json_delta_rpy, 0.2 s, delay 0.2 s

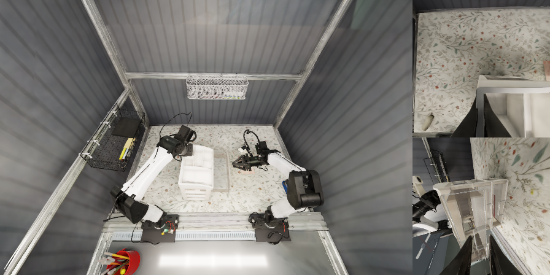R 271 -124 163, -2 95 -32, -6 -32 -94, 25. L 318 169 248, 49 0 -87, -4 -100 -2, 9. Camera -106 47 894, 63 0 -78, 0 -100 0

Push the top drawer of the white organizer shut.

{"right": {"position": {"x": 1.1, "y": 24.0, "z": -0.8}, "rotation": {"roll": -0.2, "pitch": 0.3, "yaw": -0.2}, "grip": 0.27}, "left": {"grip": 0.00}}
